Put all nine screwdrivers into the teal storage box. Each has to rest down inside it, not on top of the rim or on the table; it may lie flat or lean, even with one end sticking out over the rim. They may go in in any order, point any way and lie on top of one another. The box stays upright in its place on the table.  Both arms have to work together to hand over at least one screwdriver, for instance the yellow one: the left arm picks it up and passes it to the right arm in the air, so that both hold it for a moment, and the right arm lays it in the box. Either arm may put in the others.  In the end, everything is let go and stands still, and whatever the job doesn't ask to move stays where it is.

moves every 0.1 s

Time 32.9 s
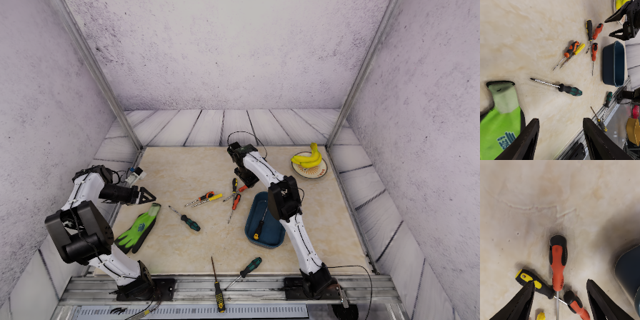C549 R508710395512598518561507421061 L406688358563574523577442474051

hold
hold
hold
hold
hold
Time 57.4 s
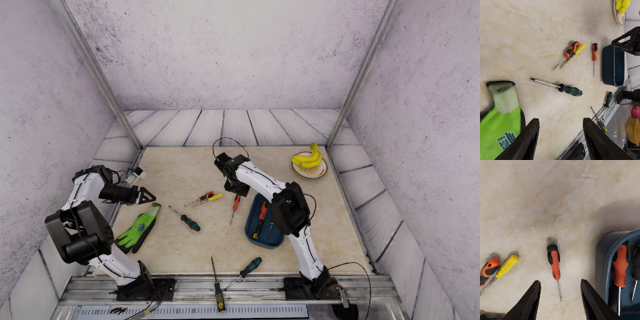C549 R498703376509597522593500464047 L406688358563574523577442475051

R488523497496499500500
R488520498497499501500
R489518499497499501500
R489518499497499501500
R489519498497499501500
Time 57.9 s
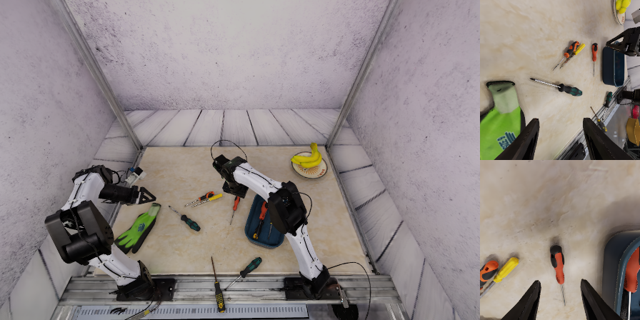C549 R496706376508597521593500463047 L406688358563574523577442475051

R490518497497499500500
R492515496497499500500
R494513496497499500500
R495512496497499500500
R495512496497499500500
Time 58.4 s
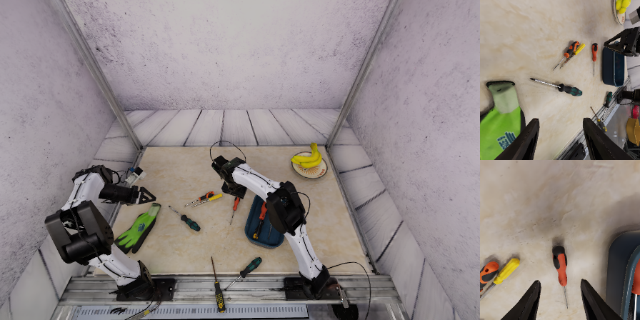C549 R495708376508597521593500463047 L406688358563574523577442475051

R495512496497499500500
R496511496497499500500
R497507497
R498502499
R500500500
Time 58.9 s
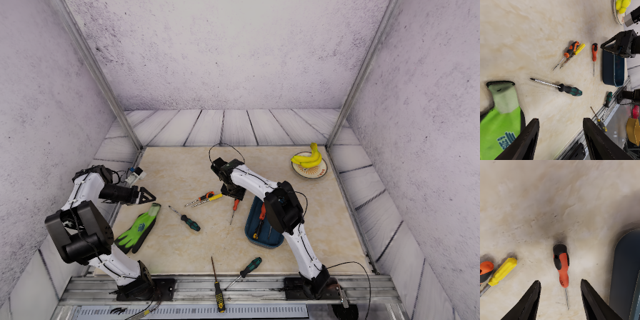C549 R494710375508598519593500464047 L406688358563574523577442475051

hold
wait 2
R502506500500492500500
R504512501500485499500
R506520500500486499500
R506519502500490500500
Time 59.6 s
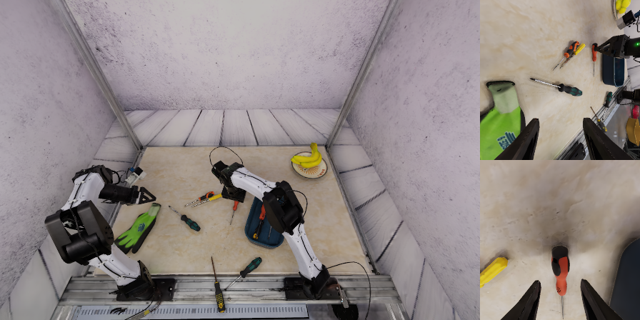C549 R494715374508598518596498472047 L406688358563574523577442475051

R504514505502494502500
R503507506502497502500
R504507506
R504506507
R505508506
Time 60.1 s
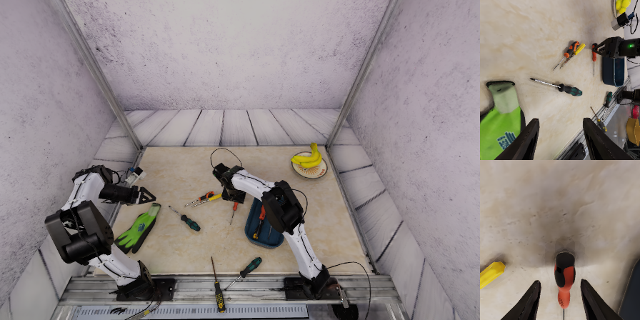C549 R493719376505598520597500476047 L406688358563574523577442475051

R506511505
R507514504
R507516503
R507514503
R507511502
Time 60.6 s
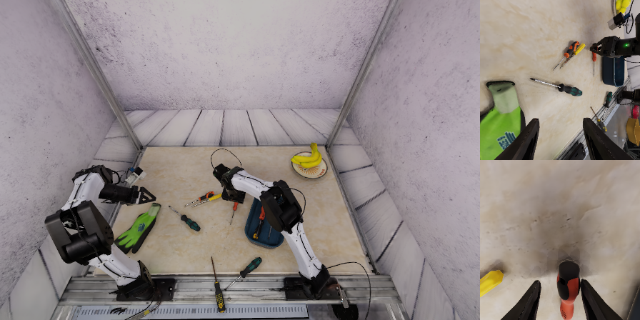C549 R493722377504598520597501476047 L406688358563574523577442475051

R508508501
R508506500
R508506500
R508506499
R508506499
R508506499
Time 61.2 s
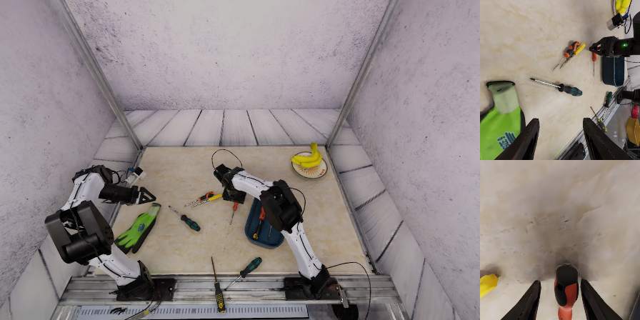C549 R494723377505598520597500477047 L406688358563574523577442475051

R505503500
hold
hold
hold
hold
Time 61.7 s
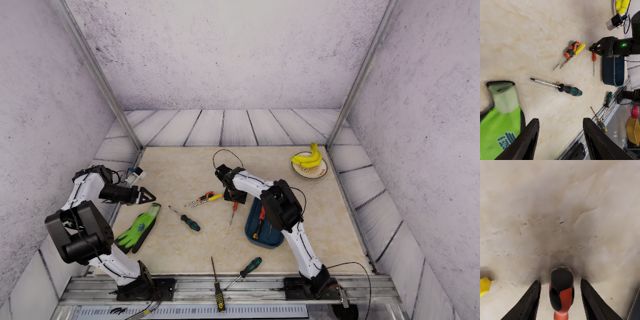C549 R495724378505598519597499477047 L406688358563574523577442475051

R499500499500500500460
R499500499500500500460
R499500499500500500473
R499500500500500500475
R499500500500500500475
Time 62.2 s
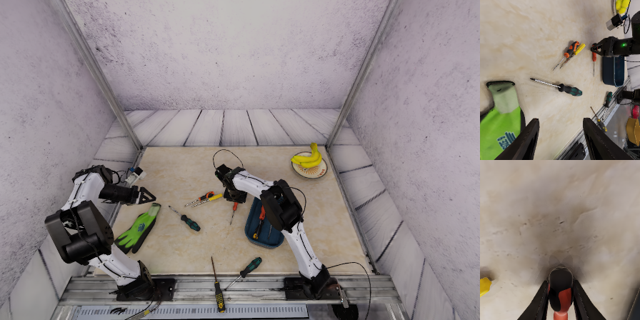C549 R495724377505598519597499477026 L406688358563574523577442475051

R499500500500500500475
R500482500
R500464500
R506443497
R511427495
R524432486501501501490
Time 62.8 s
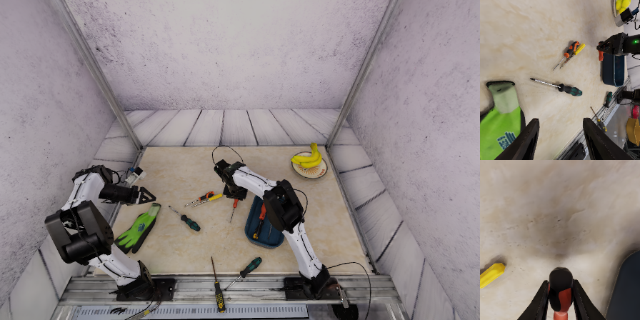C549 R496714377506598517597498477026 L406688358563574523577442475051

R533438483502502501490
R540448480502502501490
R530467484
R531479484501501500490
R532486483
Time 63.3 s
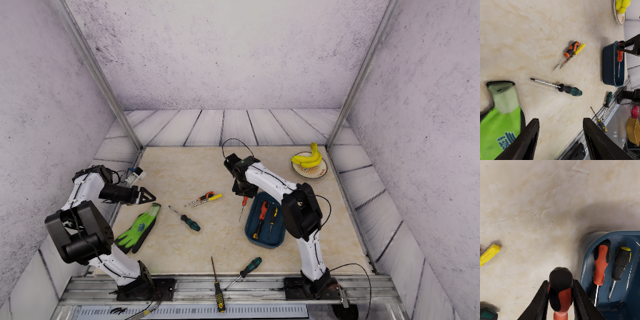C549 R508702370507598517597497474026 L406688358563574523577442475051

R541486479502502501490
R529480490504502503490
R526480493506501504490
R527485490505500503490
R536491482503501502490
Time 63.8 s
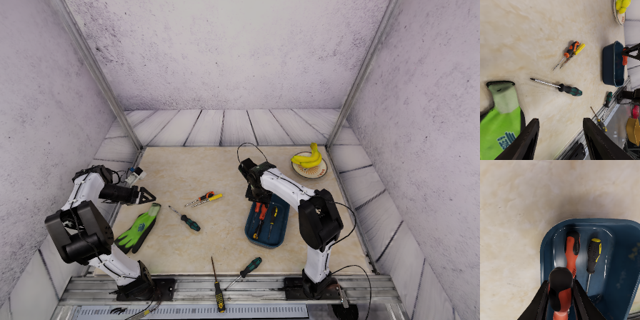C549 R522702362509598515596496472026 L406688358563574523577442475051

R527488489504501502490
R522496492505500503490
R521507493505500503490
R525516489504500502490
R518508495504500503490
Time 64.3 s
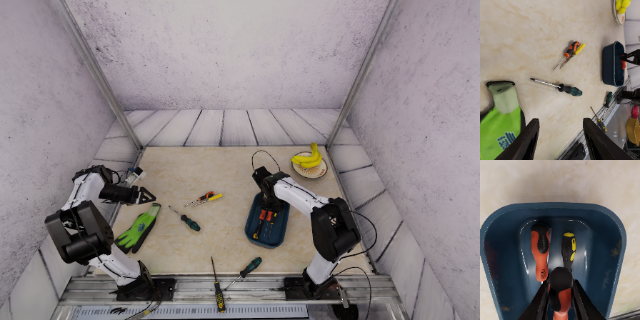C549 R534707355510599513595495470026 L406688358563574523577442475051

R506505504506499504490
R498505509507499504490
R497509508506499503490
R498509506505500502490
R498507506505500502490
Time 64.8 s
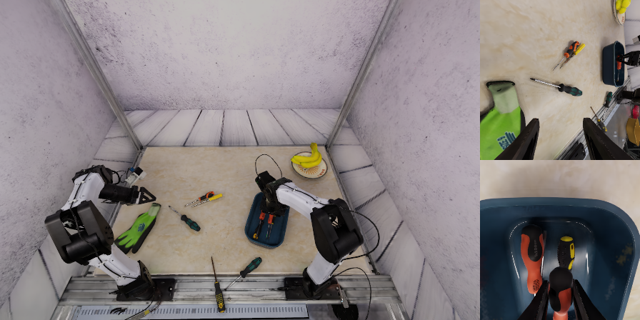C549 R535712355508598516595498470026 L406688358563574523577442475051

R499507506504500502490
R499507505503500501490
R499506504
R500507504
R500507503
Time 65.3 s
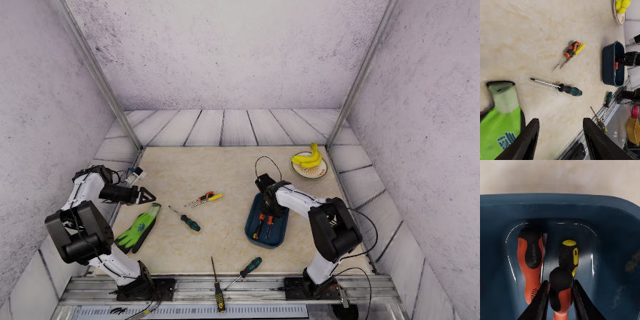C549 R535716356507598517595498470026 L406688358563574523577442475051

R500504503
R500501503
R500499503
R501499502
R501499501
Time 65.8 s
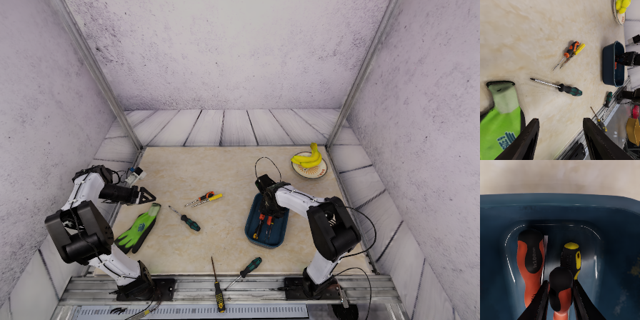C549 R534717356507598518595499470026 L406688358563574523577442475051

R501498501
R501498501
R501498501
R501498501
R501498501
R501498501
R500498501
R500498500
R500498500
R500498500
R500498500
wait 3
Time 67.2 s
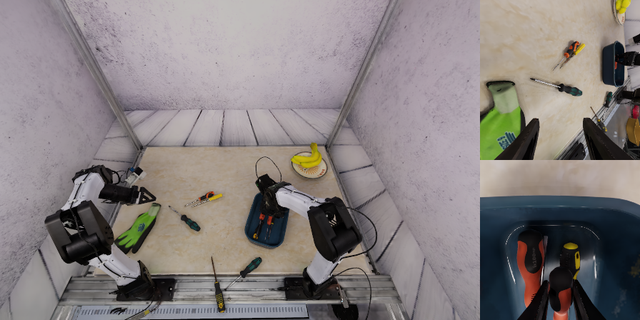C549 R535717357506598519595499470026 L406688358563574523577442475051

hold
hold
R500500500500500500514
R500500500500500500513
R500500500500500500511
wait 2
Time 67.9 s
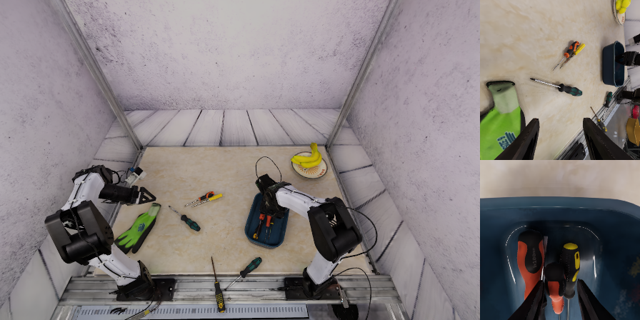C549 R535717357507598519595499470038 L406688358563574523577442475051

hold
R500483500
R500465499
R492449489499498500500
R484441479498495500500
R478459465494493499500
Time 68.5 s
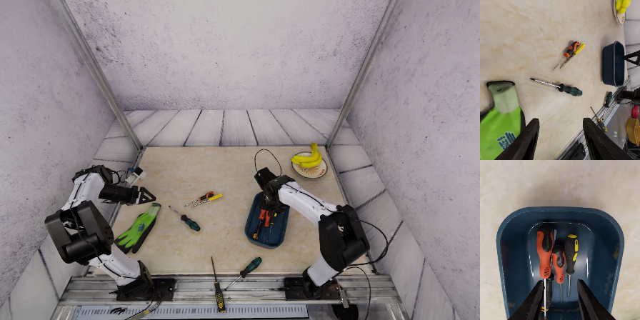C549 R531702355504597522596502474038 L406688358563574523577442475051

R477479455491493497500
R479495453490494496500
R486499466492497497500
R485499469494498499504
R483501467494497500500
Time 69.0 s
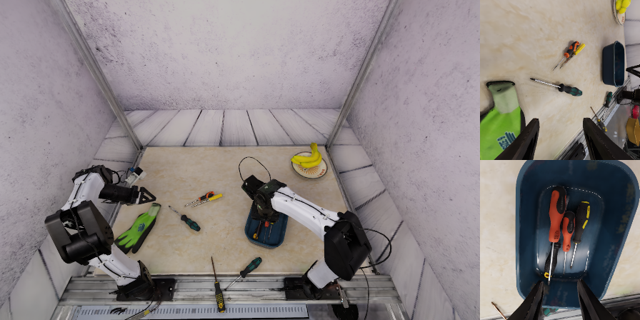C549 R524699343506599516599497483039 L406688358563574523577442475051

R477503460494495500500
R483504467494496500500
R484505466493497499505
R482505464492496500505
R477505457491494499500
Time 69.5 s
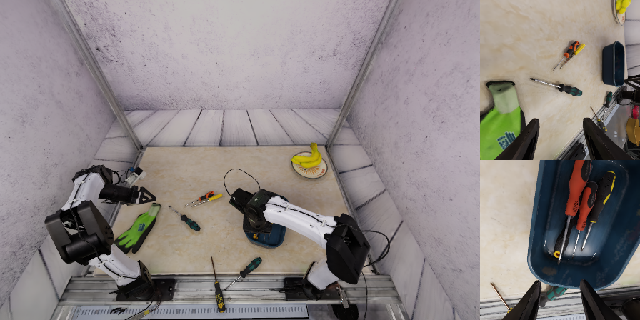C549 R516699332505599514600496493045 L406688358563574523577442475051

R483505466492496499500
R484506466492497499500
R482507465491496499500
R477508458490494498500
R482508466491496498500
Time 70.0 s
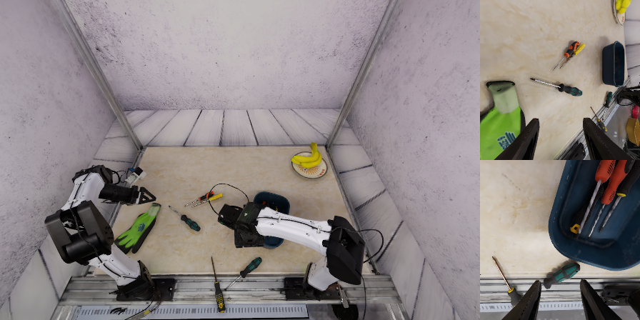C549 R507700317503600508600496506045 L406688358563574523577442475051

R482507467492496498506
R478504466492496499506
R473504459492494499500
R479504469492496499500
R481505469492497499500
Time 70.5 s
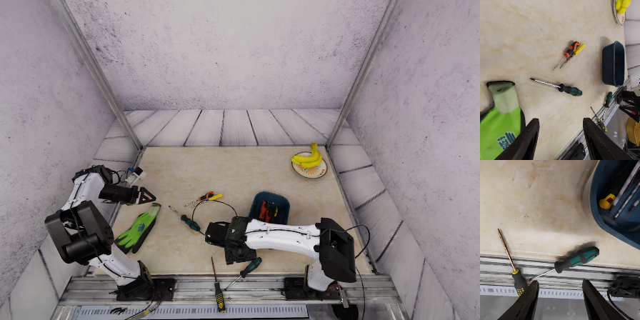C549 R499702305503600504599497516051 L406688358563574523577442475051

R479505466492496499500
R473505459492494499500
R478504467493496499500
R479505468493497499500
R478506467493497499500
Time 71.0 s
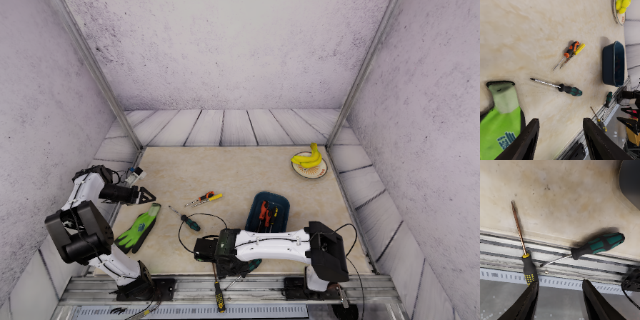C549 R493703295503600499597498524051 L406688358563574523577442475051

R474507462493496499500
R478506466494497499500
R482509473494499499500
R486511478495500499500
R486513480495500499500
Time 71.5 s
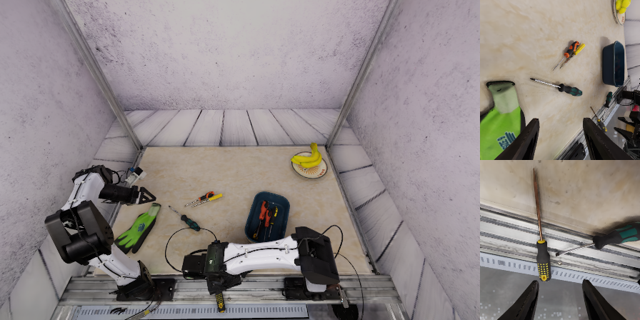C549 R486705285503600496595499530051 L406688358563574523577442475051

R487512480496500499500
R487510483496500499500
R488508485496500499500
R489508486496500499500
R491508486496500499500
